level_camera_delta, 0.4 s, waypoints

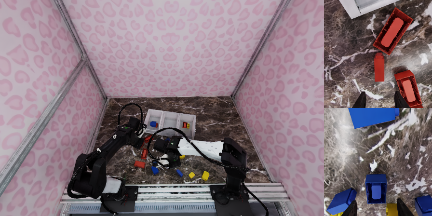R 49 832 264, 0 100 0, -28 0 96, 52. L -163 817 379, 11 97 21, 88 0 -48, 36. Camera 889, -1 77 64, 100 1 0

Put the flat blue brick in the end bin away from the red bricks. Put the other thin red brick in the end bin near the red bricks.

R501501500500500500499 L502515513503500499499
